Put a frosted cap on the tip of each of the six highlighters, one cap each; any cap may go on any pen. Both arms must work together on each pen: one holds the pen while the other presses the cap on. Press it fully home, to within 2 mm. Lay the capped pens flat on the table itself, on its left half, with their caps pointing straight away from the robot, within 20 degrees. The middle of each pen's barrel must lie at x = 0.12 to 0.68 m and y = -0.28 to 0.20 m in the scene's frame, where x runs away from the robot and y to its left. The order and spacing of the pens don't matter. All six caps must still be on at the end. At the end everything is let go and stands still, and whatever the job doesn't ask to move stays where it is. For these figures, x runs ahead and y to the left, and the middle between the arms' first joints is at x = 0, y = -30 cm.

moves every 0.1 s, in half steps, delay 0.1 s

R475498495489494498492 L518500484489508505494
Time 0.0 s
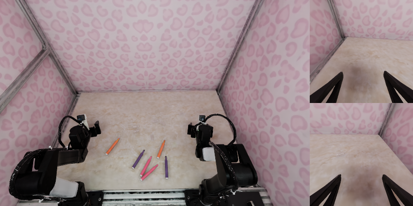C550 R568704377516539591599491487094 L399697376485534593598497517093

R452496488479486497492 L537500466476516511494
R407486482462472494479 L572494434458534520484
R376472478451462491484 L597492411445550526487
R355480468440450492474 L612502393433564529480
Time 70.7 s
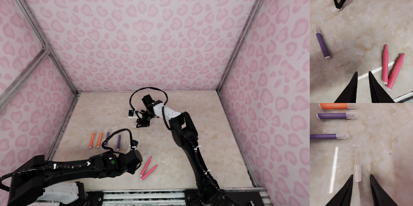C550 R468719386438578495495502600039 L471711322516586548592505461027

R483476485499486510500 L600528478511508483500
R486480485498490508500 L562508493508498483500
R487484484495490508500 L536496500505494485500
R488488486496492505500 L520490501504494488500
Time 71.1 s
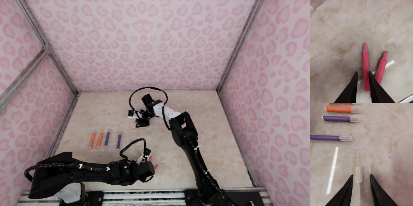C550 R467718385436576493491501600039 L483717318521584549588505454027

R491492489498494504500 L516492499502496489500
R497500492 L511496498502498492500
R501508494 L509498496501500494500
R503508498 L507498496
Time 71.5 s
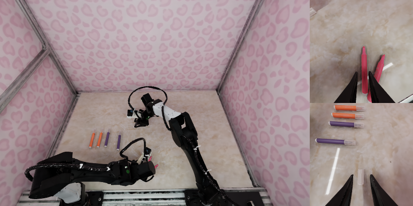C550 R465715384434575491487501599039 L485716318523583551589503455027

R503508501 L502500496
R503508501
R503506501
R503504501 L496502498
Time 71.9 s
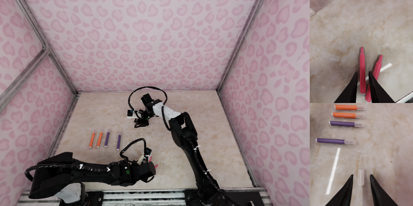C550 R465716384434575490487502599039 L486716318524582551589501455027

L496502498
L494502499
L494502499
L496502501
L496502501
L497502499
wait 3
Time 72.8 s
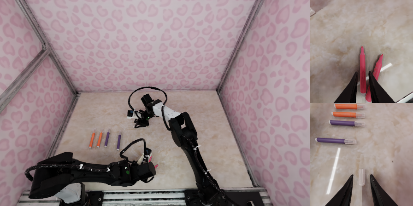C550 R465716384434575490487502599039 L486716318524582551589502455027

hold
R500510500 L501512504
R499522498 L501524509
R497528499 L501530509
R497526502 L503534505
R496524505503502501500 L503532505
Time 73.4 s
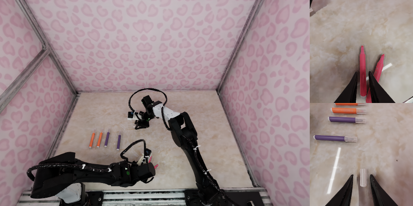C550 R466720383435575489487503599039 L486719318524582551589502455027

R496526505 L503530505
R499526503501502497500 L497528499495502503500
R503526501498504494500 L491528497493502507500
R505528497496504493500 L486528493492502510500
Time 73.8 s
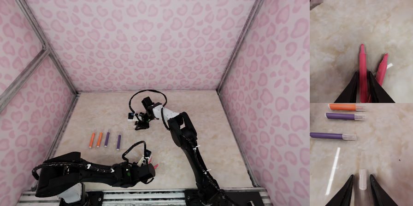C550 R465722383434575490487502599039 L486722318524582551589502455027

R508534495495504492500 L481532489490504511500
R508534495495502492500 L481532489490504511500
R508532495495502492500 L481532489490502511500
R508532495495502492500 L481532489490502514500
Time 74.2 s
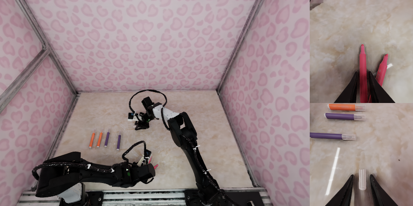C550 R465722383434575490488502599039 L486722318525582552589501455027

R508532495495502492500 L481532489490502514500
R508532495495502492500 L481532489490504514500
R508532495495502492500 L481532489490504514500
R508532495495502492500 L481532489490504514500
R508532495495502492500 L481532489490502514500
R508532495495502492480 L481532489492502513493
R508530495495502492480 L482530490490502511493
R506526494496502493470 L486526493492502510477
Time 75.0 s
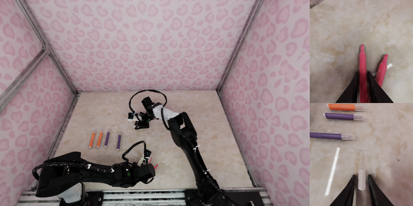C550 R465722384434575491488501599025 L486722318525582552589501455022

R505520492496502493480 L487522494494502509480
R501512494497502495487 L494512499496502505487
R499502496497500499487 L502504503498500501487
R499466496499500498487 L501472504498502501487
R502430496 L501442504
R534400497525488512490 L493410533493510500490
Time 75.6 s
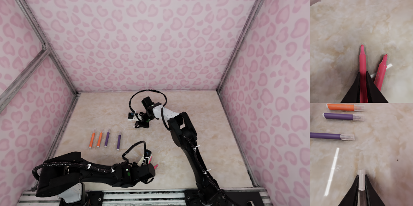C550 R466722384435575491488502599014 L486721318524582552589502455014

R560374504555474529490 L490386561491518494490
R588372507588462543490 L478408598485530491490
R597364535615456559490 L470442608480544491490
R594372546634452563490 L472470611477556491490
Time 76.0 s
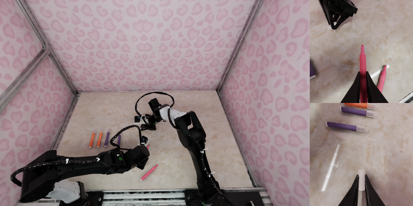C550 R478718378432573494479489597014 L481706332529582549589496454014

R586384544644450559490 L483474606477564484490
R556388528645448554490 L498470599481568479490
R534384511644448549490 L505470592484570475490
R487384499616454539490 L513474563489562476490
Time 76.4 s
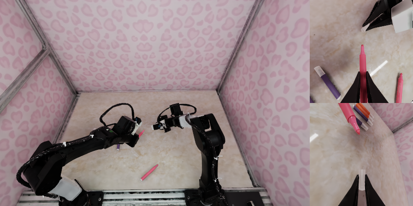C550 R497714380417554513473439575014 L473703355540584536580487442014

R451390487586460530490 L516478540490552478490
R448396493560470523490 L520484506492540481490
R463410495543480518490 L525486491493528486490
R483424499530488514490 L525488486495520489490
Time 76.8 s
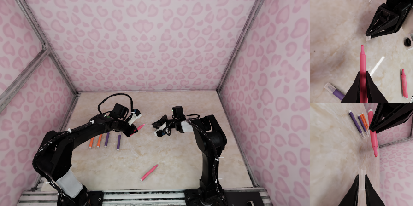C550 R493708378409540514471417547014 L472701364551583525567480429014

R492430503524492511490 L519486492496514491490
R494434502521492510490 L519486497498510489490
R494434502521494510490 L519486500498510489490
R494442502518494510490 L514490500497508492490
